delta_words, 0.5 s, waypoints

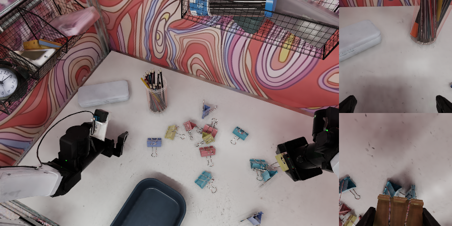R 343 631 217, -5 98 21, 30 22 -93, 52. L -194 655 338, 33 49 81, 92 2 -39, 93. Camera 722, 0 85 53, 100 0 0

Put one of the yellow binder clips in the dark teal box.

R left 63 up 16 near 26 ccw 2 tipright 1 close 12
